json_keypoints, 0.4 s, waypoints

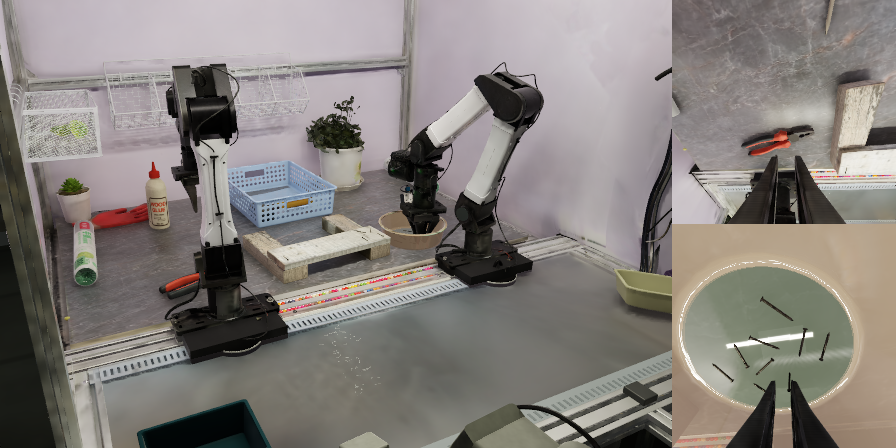R 153 -250 15, 1 1 -100, -17 -99 -1, 16. L 281 274 147, -1 0 -100, -3 -100 0, 20. Camera -931 530 587, 83 -41 -38, -44 -90 0
{"right": {"points": [151.6, -251.6, 135.2, 156.0, -232.3, 15.4, 149.9, -267.9, 14.9]}, "left": {"points": [282.1, 274.1, 267.1, 280.3, 254.4, 147.1, 281.3, 294.1, 147.1]}}

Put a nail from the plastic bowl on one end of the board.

{"right": {"points": [150.4, -254.6, 133.7, 150.2, -245.2, 13.6, 146.8, -265.0, 13.8]}, "left": {"points": [282.4, 274.0, 267.0, 280.4, 254.4, 146.9, 281.4, 294.2, 147.0]}}
